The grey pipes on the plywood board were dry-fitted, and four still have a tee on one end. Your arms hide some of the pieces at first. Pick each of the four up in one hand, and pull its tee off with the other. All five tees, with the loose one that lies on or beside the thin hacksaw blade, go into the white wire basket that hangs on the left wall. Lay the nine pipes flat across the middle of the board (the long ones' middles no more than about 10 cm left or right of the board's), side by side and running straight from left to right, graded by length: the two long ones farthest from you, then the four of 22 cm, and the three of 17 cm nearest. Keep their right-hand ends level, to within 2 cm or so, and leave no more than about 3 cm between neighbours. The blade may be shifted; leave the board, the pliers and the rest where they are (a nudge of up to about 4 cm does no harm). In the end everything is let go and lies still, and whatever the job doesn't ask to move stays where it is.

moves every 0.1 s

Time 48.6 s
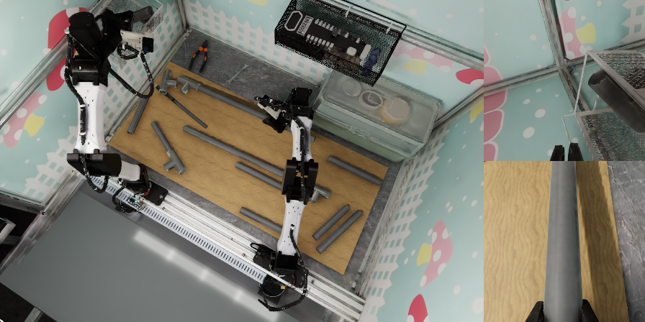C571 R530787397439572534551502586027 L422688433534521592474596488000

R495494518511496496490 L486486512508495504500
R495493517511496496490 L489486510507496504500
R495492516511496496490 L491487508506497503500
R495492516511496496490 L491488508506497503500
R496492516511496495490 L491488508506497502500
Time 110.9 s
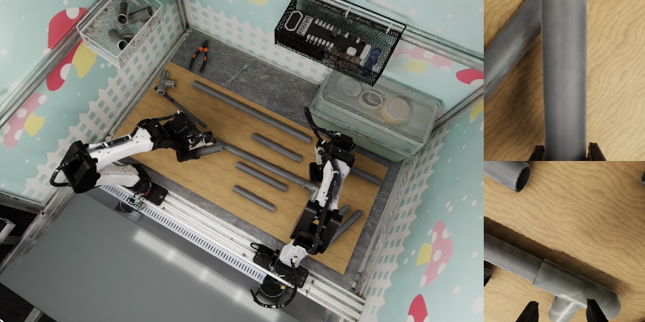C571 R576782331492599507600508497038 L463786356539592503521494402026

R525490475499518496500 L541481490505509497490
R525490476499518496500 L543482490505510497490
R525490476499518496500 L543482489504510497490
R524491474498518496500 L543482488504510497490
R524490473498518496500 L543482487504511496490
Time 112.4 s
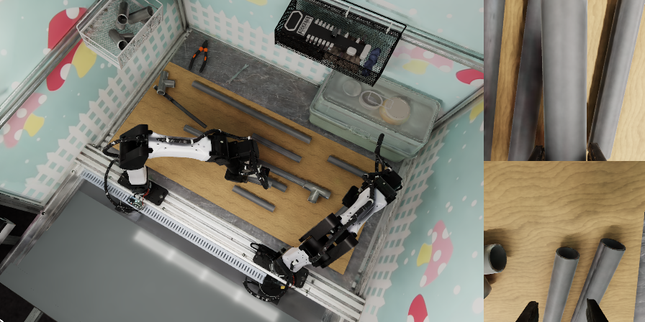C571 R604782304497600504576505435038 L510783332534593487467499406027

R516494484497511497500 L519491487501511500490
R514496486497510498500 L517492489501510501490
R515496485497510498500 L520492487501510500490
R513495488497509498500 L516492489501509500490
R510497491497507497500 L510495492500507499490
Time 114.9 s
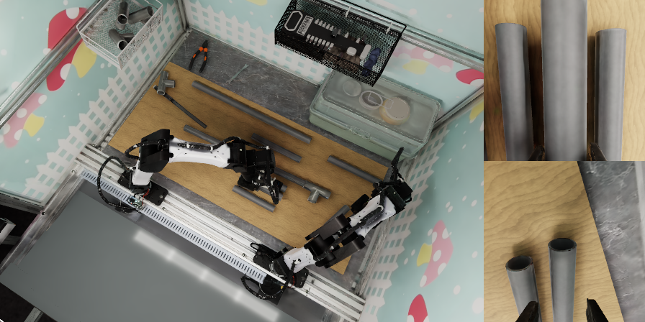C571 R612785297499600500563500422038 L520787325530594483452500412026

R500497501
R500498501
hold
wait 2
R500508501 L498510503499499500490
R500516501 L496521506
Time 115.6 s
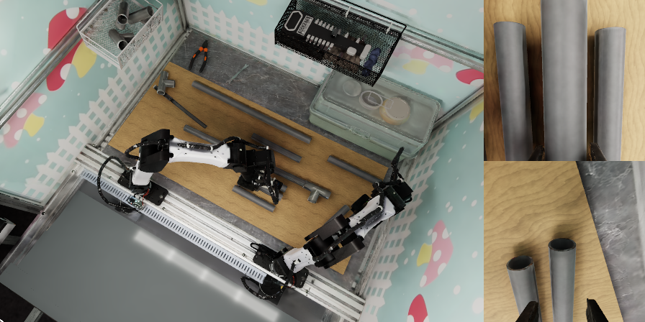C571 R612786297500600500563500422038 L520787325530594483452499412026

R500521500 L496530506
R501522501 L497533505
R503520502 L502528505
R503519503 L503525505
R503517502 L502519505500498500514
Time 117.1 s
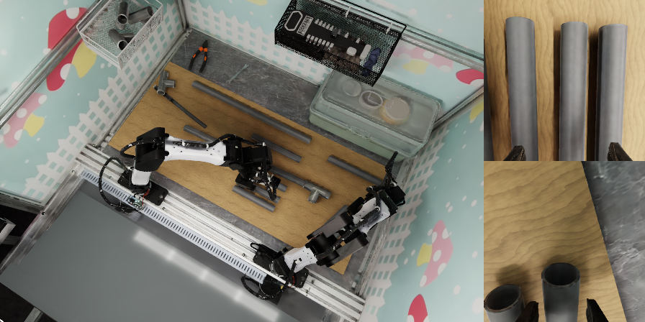C571 R612796297502600502563500422038 L518783328534593483454500411056

R498516500498499503500 L474473528503486497500
R499515500498499503461 L469487532504483498500
R498513499498500503461 L469495535504482497500
R498512499499500503474 L471498536504481495500
R498512499499500503474 L475496537505481493500
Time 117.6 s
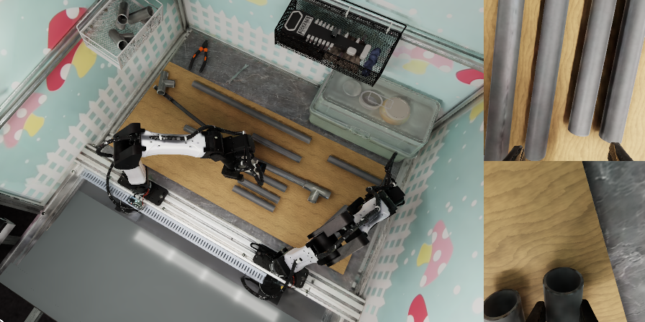C571 R612797297502600502563500422027 L506780338538592492471503404056

R498511499498500502474 L479494536505481492500
R498512499498499503490 L480493536506481491500
R494497502499497502490 L479494537506481491500
R490483506499495502490 L478494538506480491500
R487471508499493502490 L479494538505481491500
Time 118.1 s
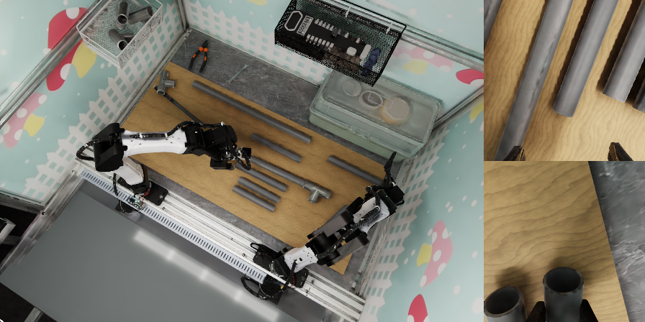C571 R611796297501600501564500423027 L495780349545589504492509401056

R486458510499491501490 L479494537505481491500
R487451511500491500490 L477494537506481491500
R486453508500491500490 L477494536506482492500
R475469511498486502490 L477494536506482492500
R466483515497482503490 L477494536506482492500
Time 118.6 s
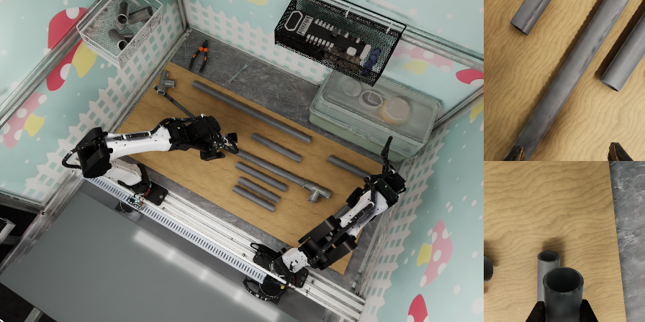C571 R606780303504600503573499431027 L485779361549585517513513402056

R460494520497478503490 L476495536506481492500
R460498522497477503490 L475495536506481492500
R461500520497477502490 L476495536506481492500
R462501520497478502490 L475495536506482492500
R462501520498478502490 L475495536506482492500
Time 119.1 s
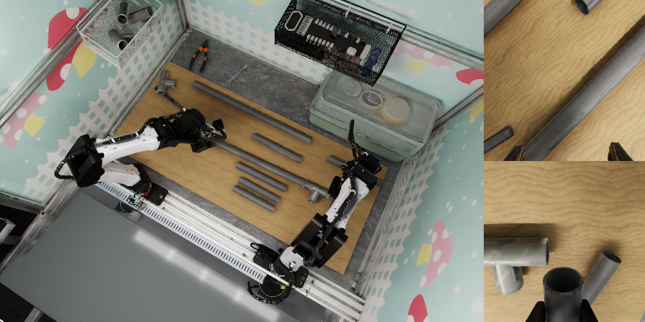C571 R591779315502600502590500455027 L475779372550581531534514407056

R462501520498478501490 L475494536506482492500
R463500520498477501490 L475494536506482492500
R463500521498477501490 L475494536506482492500
R465500521498478501490 L474494535507482493500
R465500522498478501490 L474494535507483493500
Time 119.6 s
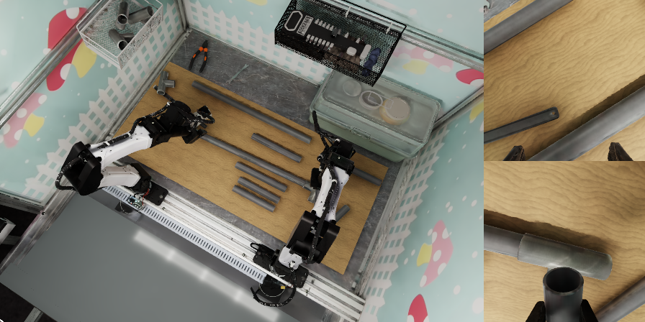C571 R576779324501600502599500483027 L464780384547577544554515417056

R466500524498478501490 L474493535507483492500
R467501526498477501490 L474493536507483492500
R467503526497477501490 L474492535507483492500
R466504525497477501490 L475492534507484492500
R466503525497477500490 L475492533507484491500
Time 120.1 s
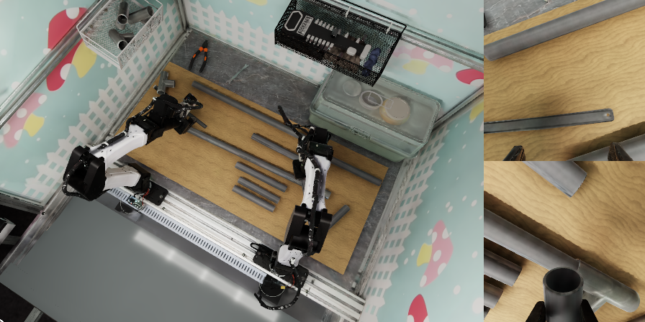C571 R562779335501600503599499513027 L453779397540571558571515432056

R466503525497477500490 L475493533506484491500
R466503525496477500490 L475495533506484492500
R467504524496477500490 L475495533506484492500
R467505523496477500490 L475496533506484492500
R467505522496477500490 L474495533506484492500
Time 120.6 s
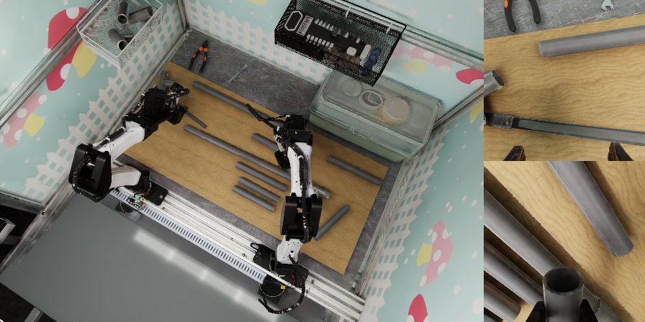C571 R547778347500600504591498540027 L443779408532566568585512448056

R466505523496477499490 L474494534506484492500
R466505523496476499490 L474493534507483492500
R466505522495476499490 L474491535508483492500
R467506522495476499490 L473488537509483492500
R467507521495476499490 L471486539509482492500
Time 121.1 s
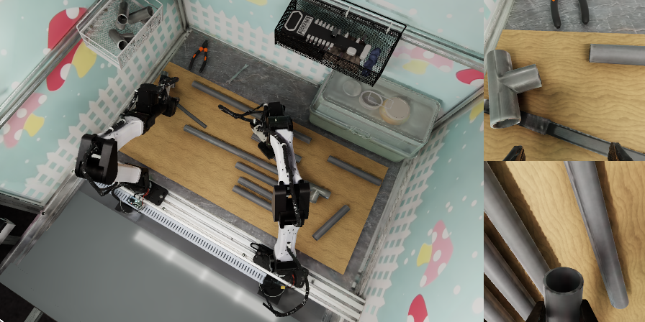C571 R534778357499600505578498563027 L434782417524564573593507463056

R467508519495476499490 L471483540510482492500
R478508510494483499490 L480480532510486494500
R481509508494484498490 L481481529510487495500
R483510507494485498490 L481484527509488496500
R482511509495485498490 L478486528508487496500
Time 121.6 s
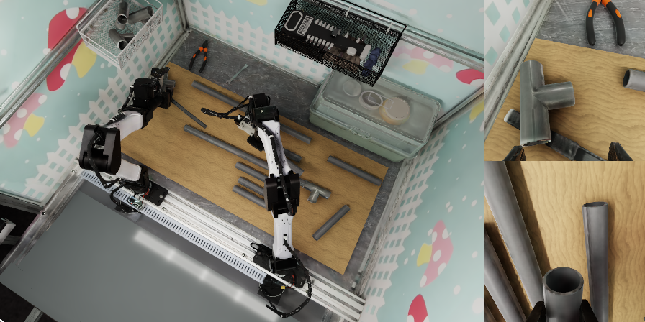C571 R523778366499600505561497579027 L426782427516560578598502478056

R486512505495488499490 L482487523507489497500
R490516500494491499490 L486488520507491497500
R495519498494494499490 L488491517507492498500
R496520499495495499490 L488493516507492498500
R496520500496495499490 L488493515507492498500
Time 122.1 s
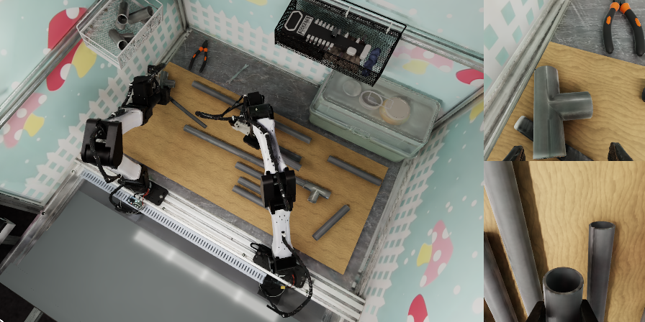C571 R520780368500600503555498584027 L424783430513559580599500484056

R495520501496495499490 L488493514507493499500
R494522501496495499490 L488494513506493499500
R495525501496495499490 L488495512506493499500
R495523501496496499490 L489495511505494499500
R496519500496497499490 L490493510505494499500
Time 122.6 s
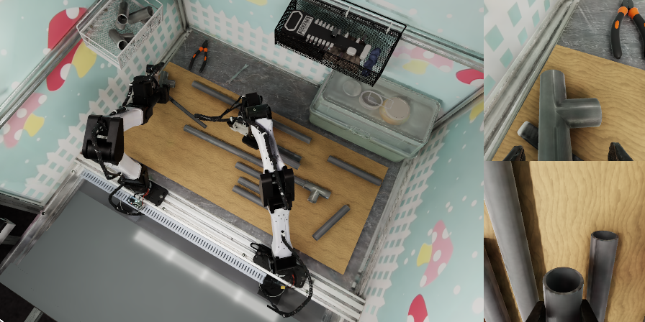C571 R519783369500600503552498585027 L422784433511557581599499487056

R497517500496497499490 L491492508505495499500
R498515499497497499490 L492491508505495500500
R498513499497498499490 L492491507505495500500
R498513499497498499490 L492492507505495500500
R498512498497498499490 L493493506504496500500
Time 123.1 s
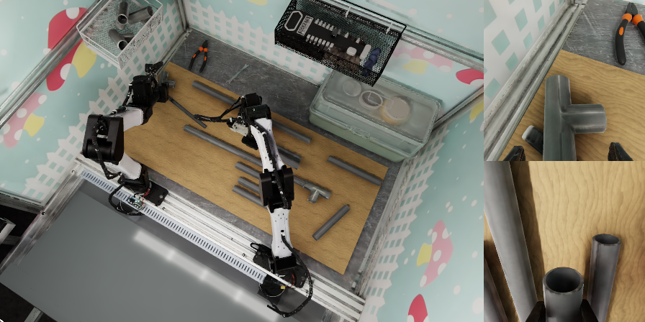C571 R518785369500600502551498586027 L421783434509555583600499490056

R499511499497498499490 L495496504502497500500
R499508499 L497498502
R500504500
hold
R500498500
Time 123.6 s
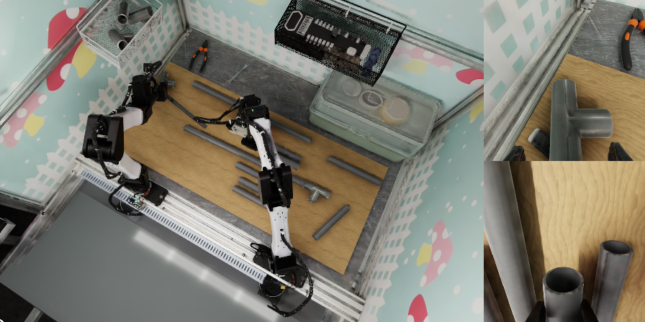C571 R518788368501600499550500587027 L420782435507554584600499492056

R500497500
R500498500
R500497500
R500498500
R500498500
R500498500
R500498500
R500498500
R498503501501500501490 L501509498
R496509502501500502490 L501518497
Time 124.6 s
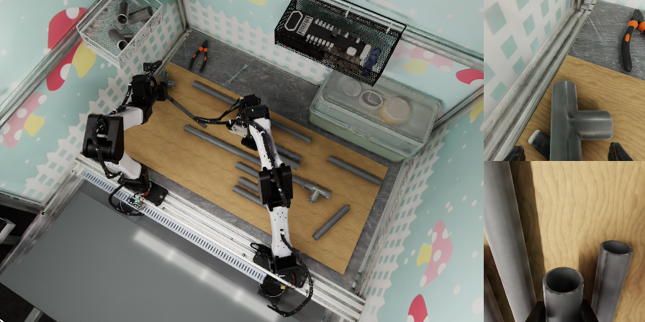C571 R518788369501600500550500587027 L420783435507554584600499493056

R497515502 L501525497
R497520501 L502530496
R497520500 L502528496
R497519501 L502524497
R497516502 L502517498
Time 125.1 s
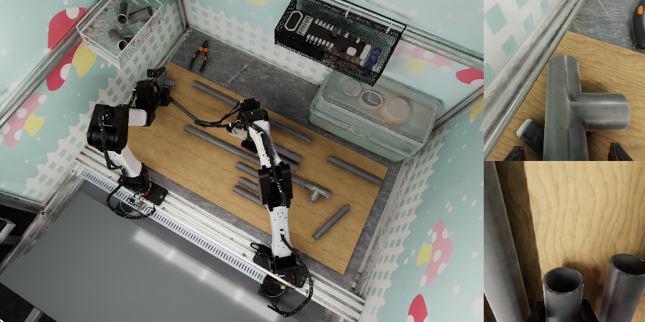C571 R518794368501600499550500587027 L420794435507556582600499492056

R497514502 L502514498
R497510502501500502514 L502511498
R497507501500500502509 L502510497
R498505500500500502507 L502506496501501500460
R498505500 L502504495501501500460
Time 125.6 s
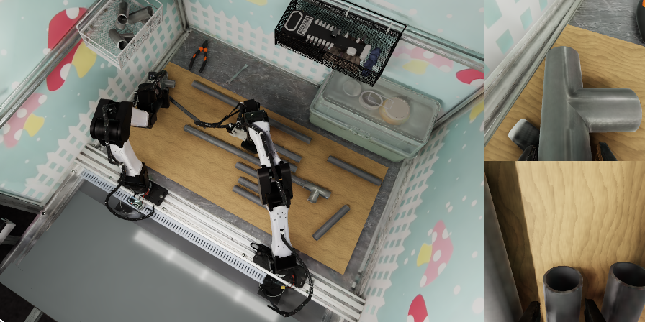C571 R518796369501600500550499587035 L420798435507555583600499492039

R497505499 L502503495500501500462
R498505499 L502503495500501500469
R498505498 L502503495500501500469
R498503499 L501503495500500500469
R499489500 L501503495
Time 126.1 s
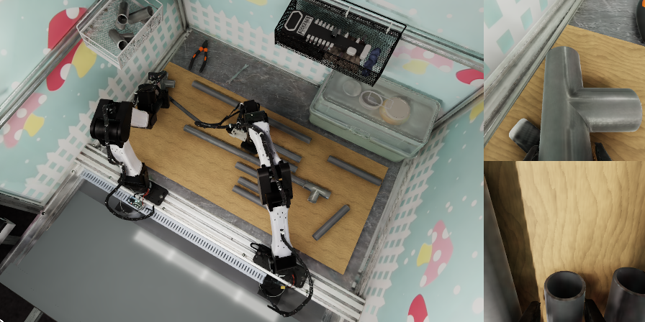C571 R517797369499600500550500587035 L420798435507554584600499492032

R499475500 L501503496
R500464500501501500500 L501503497
R502459498 L500503498
R505461491499503500518 L501485500500500500490
R508461487499505500518 L501467502
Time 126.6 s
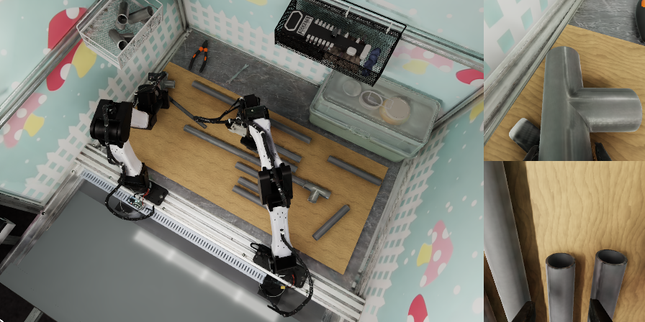C571 R517788370499600501550500587047 L420797434507555583600499492032

R513462482499509500510 L504454500501501500490
R516460480500512500500 L508441503504501500490
R522466478501516500500 L512437504508499502490
R527476474500519500500 L512440501508497504490
R528486473499521500500 L513445495509494507490
